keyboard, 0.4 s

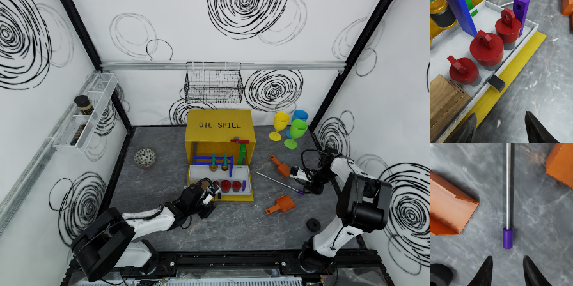R 443 842 420, -13 99 7, 49 1 87, 36. L -6 832 354, 56 67 49, 62 5 -78, 55. Camera 901, 1 77 64, 100 -1 0

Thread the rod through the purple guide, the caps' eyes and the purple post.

L> a1 f8 s4 k1 x1
